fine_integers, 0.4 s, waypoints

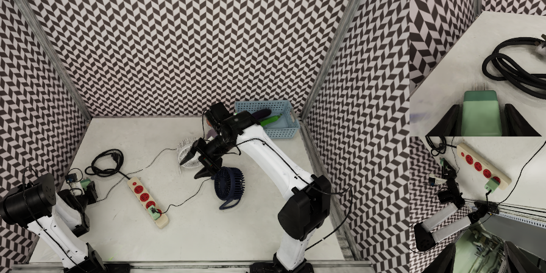R 254 -4 268, -20 72 -67, -42 -68 -60, 60. L 322 459 21, 87 28 -41, 30 -95 -1, 55. Camera -115 -55 875, 64 1 -77, 0 -100 -1
25449,-413,26841,-23125,4130,4520,6010,32247,45860,2121,-24723,-3759,-16041,5485

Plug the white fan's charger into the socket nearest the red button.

25440,-416,26833,-23125,4128,4523,6010,32254,45759,1354,-24849,-4094,-15786,5556
